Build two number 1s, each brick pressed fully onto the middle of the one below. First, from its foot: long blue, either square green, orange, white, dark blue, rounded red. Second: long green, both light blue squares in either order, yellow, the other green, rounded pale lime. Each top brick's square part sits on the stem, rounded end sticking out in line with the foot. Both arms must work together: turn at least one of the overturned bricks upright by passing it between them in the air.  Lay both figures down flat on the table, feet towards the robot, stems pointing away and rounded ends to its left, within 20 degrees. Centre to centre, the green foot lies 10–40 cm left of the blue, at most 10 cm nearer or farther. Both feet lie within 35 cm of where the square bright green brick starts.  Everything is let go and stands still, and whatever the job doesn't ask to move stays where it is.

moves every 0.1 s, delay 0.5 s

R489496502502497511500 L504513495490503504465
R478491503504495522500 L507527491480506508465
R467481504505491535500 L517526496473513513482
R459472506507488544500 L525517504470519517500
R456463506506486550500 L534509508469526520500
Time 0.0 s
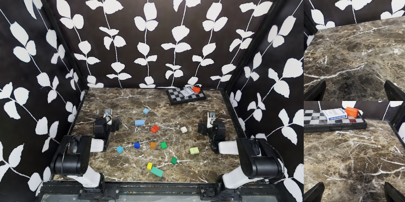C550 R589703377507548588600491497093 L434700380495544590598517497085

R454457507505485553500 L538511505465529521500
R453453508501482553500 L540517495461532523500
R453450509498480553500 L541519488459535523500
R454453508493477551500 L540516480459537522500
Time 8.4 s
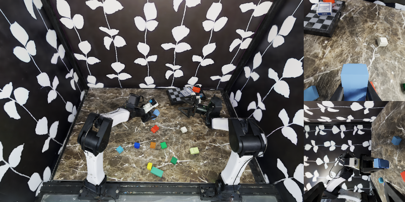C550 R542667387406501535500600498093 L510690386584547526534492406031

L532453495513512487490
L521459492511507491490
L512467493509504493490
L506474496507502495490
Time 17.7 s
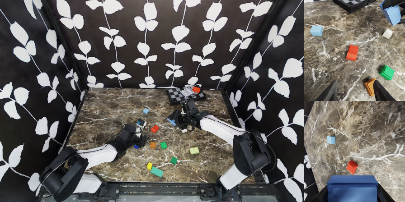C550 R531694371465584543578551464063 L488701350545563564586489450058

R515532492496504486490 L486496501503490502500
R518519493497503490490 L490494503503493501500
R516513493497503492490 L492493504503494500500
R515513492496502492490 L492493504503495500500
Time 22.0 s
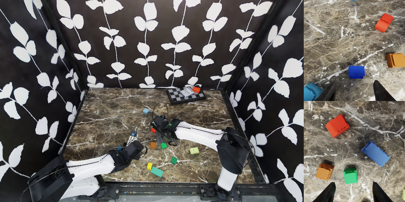C550 R521705345497595532597496523058 L477707338514572568598501478058

R493494496500497505500
R494494496499498504500
R494494496499498504500
R495494496499498504500
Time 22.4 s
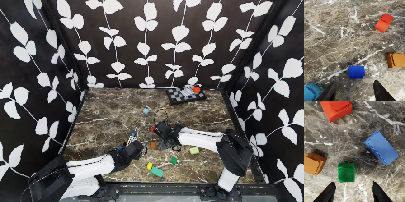C550 R522709343495595532595495529058 L477707338514572568598501478058

R496494497500498503500
R497496498
R498499499
hold
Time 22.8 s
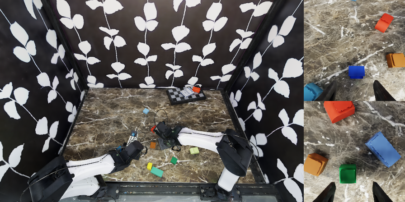C550 R521709343493595531595497530058 L477707338514572568598501478058

hold
hold
R495509504501501501500
R488517507503501503500
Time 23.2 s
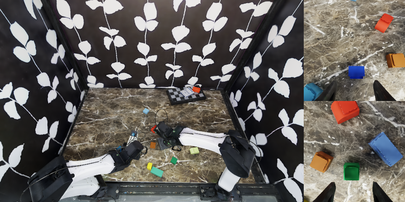C550 R520708343490594531595500532058 L477707339515572568598501478058

R490527507501501502500
R495536505500501499500
R501532503498502498500
R503525503498502498500
R502515503
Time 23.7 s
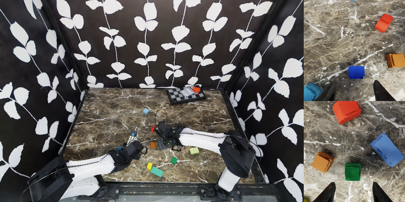C550 R519708343488594533595501532058 L477707339515572568598501478058

R501510503
R502509501
R503509501
R503509500
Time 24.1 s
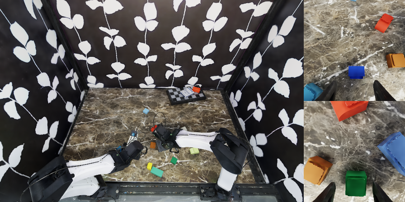C550 R518717343489594532595500533058 L477707339515572568598501478058

R503509500499501498500
R503508500499501498460
R502505501499501499460
R502502501500501499460
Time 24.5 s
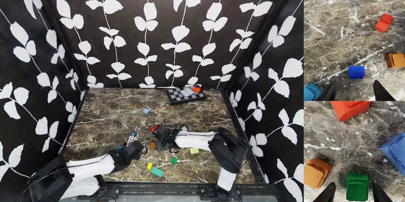C550 R518717344488594532595501533058 L477707339515572568598501478058

R501501501500501499470
R501501501500501499470
R501501501500501499470
hold
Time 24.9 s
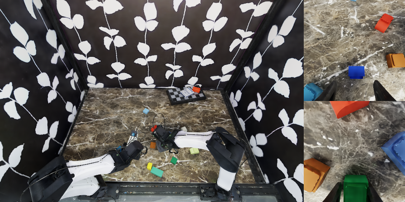C550 R518719344490594531595500532031 L477707339515572568598501478058

hold
hold
hold
hold
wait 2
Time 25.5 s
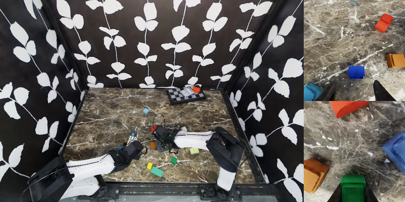C550 R518719344490594531595500532031 L477707339515572568598501478058

R506494495497496496490
R512488489495493493490
R508471498497477496490
R501455508499462501490
R505450520500452505490
R507450527502447508490
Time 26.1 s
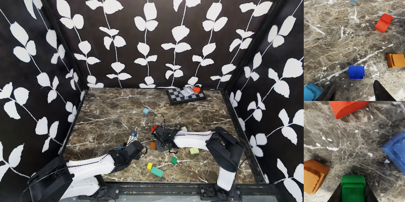C550 R518719344491595530595499532031 L477707339515572568598501478058

R512462529503448507490
R515472528503450506490
R508484528504463506490
R502496528505475507490
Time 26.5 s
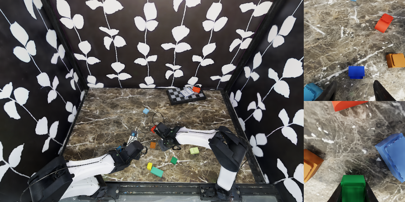C550 R523713346489596524585497552031 L477707339515572568598501478058

R497509512502484505490
R494513499500489504490
R491504495501492504490
R491499495501493504490
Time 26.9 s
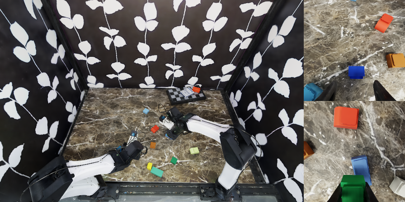C550 R531706360477595520561498579031 L477707339515572568598501478058

R491496496501494504490
R491495496501495504490
R491495496500496504490
R492495496500496504490
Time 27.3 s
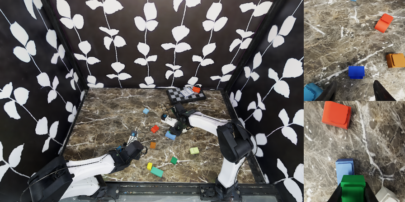C550 R534711363476596517554499584031 L477707339515572568598501478058

R493495496500496504490
R494495497500497503490
R496496498
R498496499
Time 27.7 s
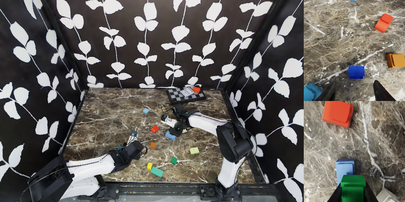C550 R533711363475595517553499585031 L477707339515572568598501478058

R500496500
R500496500
R501497500
R501497501
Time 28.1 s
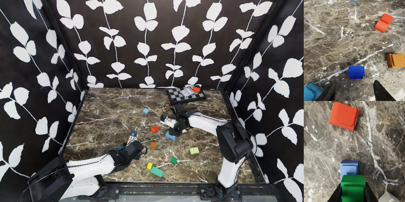C550 R531711362472595515550501587031 L477707339515572568598501478058

R501497501
R500498501
hold
hold
hold
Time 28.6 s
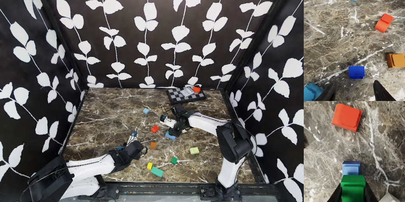C550 R531711362471595515549501587031 L477707339515572568598501478058

R500501499501500500490
R499504497
R499505496502499500490
R498504497
R499502500
R499500503
R500500503
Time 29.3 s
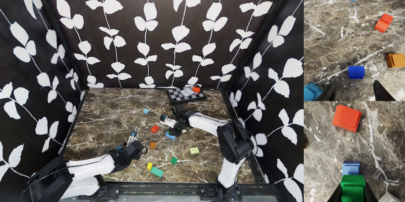C550 R531710361471594515549501587031 L477707339515572568598501478058

R500500502
hold
hold
hold
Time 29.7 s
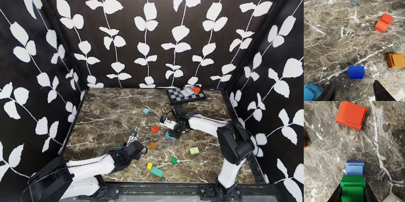C550 R531711360471594516548501588031 L477707339515572568598501478058

hold
hold
R501506499498501499490
R502512497497500498490
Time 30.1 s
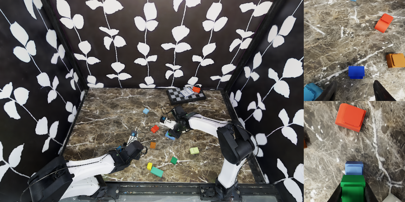C550 R531711360470594516548500588031 L477707339515572568598501478058

R502515497496500498490
R503518496495500497490
R503520495494500497490
R504522494494500497490
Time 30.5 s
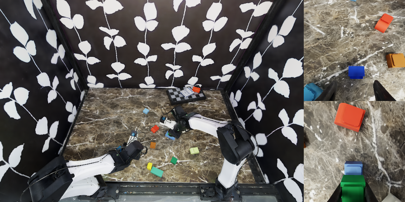C550 R531712360471594517548500587031 L477707339515572568598501478058

R506522491493501496490
R507523489492501496490
R508524488492500495490
R509525486491500494490
R511526484491500494490
R512527483490501493490
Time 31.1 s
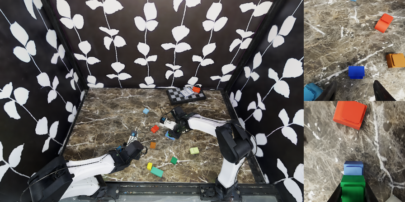C550 R531713360472595515548500587031 L477707339515572568598501478058

R513527483490501493490
R514527480489501492490
R516527478488501491490
R515526479488501492490
R514524480488500492490
R514524479488500492490
R514524479488500492490
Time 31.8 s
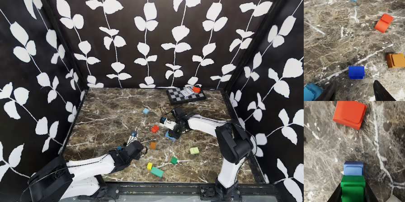C550 R531714360472595515548500587031 L477707339515572568598501478058

R514524479488501492490
R514524480488501492490
R514524480488501492490
R514524480488500492490
R510518485491500494490
R507511490494500496490
R504505495497500498490
R501499500500500500490
R501499500500500500531
R501500499500500500531
R501500499500500500526
hold
R499497502
R499497502
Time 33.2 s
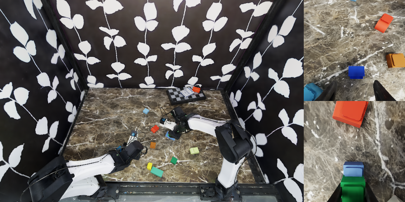C550 R532714360472595515549500587034 L477707339515572568598501478058

R499497502
R505490493496500498500 L488498500498497503500
R510484484492500496500 L476496500495493506500
R506460487495499498500 L459483512497484504500
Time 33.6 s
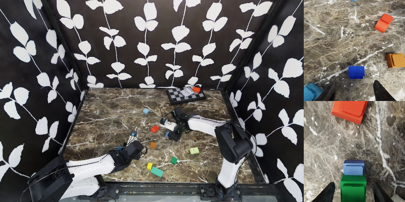C550 R532715359474595515549500587060 L477707339515572568598501478058

R498436496501498501500 L447472524500476501500
R469437497507491506500 L441475527501473499500
R443450491509484508500 L442484523501474499500
R430485475505478506500 L455498512498481501500
R429508469502477503500 L467506504497487502500
R442525475500481502500 L483505500497493501500
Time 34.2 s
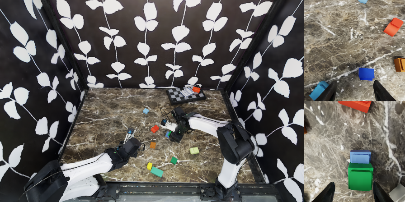C550 R534708356477597509549503587060 L468702343505572569600501492058

R451530484500486502500 L491504499498496501500
R469526494500492502500 L496504498498498501500
R482522499499496502500 L497504497
R490513502 L497504497
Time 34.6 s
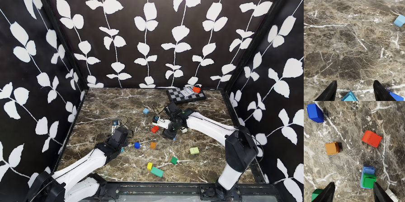C550 R515696349469594511530498596060 L452698350489571570599500516058

R493508502 L497504498
R495507501 L497504498
R497507500 L497503498
R497507500 L498501499
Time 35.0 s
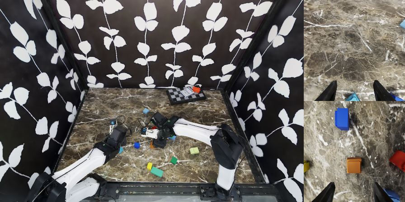C550 R505706343469595506518500598060 L451698350487571569598500518058

R497507500 L498500500
R498507499
R499505499
hold
